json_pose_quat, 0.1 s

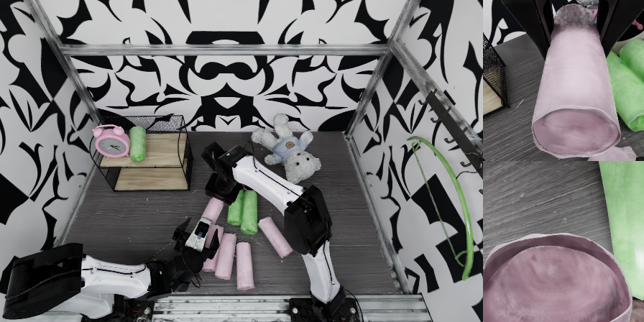R 321 17 120, 7 23 -97, -33 -91 -24, 38. L 223 66 111, 94 -23 -25, -30 -91 -28, 86. Camera -127 -44 899, 62 -2 -79, -1 -100 2
{"right": {"position": [0.321, 0.017, 0.120], "rotation": [0.121, -0.977, 0.173, -0.015], "gripper": 0.038}, "left": {"position": [0.223, 0.066, 0.111], "rotation": [0.018, -0.761, 0.209, -0.614], "gripper": 0.086}}

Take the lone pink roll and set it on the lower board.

{"right": {"rotation": [0.121, -0.978, 0.172, -0.015], "gripper": 0.000}, "left": {"position": [0.254, 0.046, 0.106], "rotation": [-0.004, -0.756, 0.224, -0.615], "gripper": 0.087}}
